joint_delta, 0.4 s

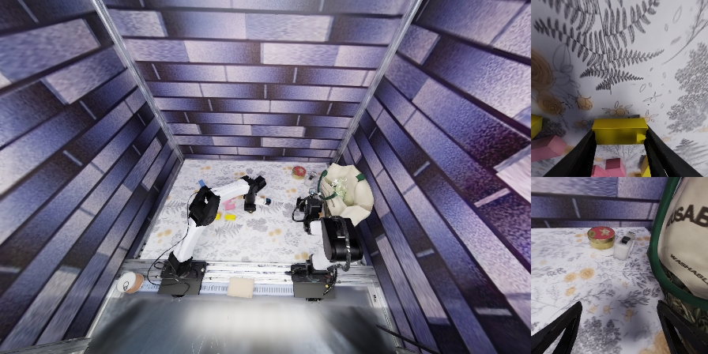R joints 3 88 19 42 11 1, 369 -327 79, 89 -17 -43, -16 -98 7, 94. L joints -41 133 107 -65 0 48, 336 14 20, 0 1 -100, -100 -1 0, 58. Camera -126 -69 894, 63 0 -78, 2 -100 2

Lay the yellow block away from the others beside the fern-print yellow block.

L500490502489500496526
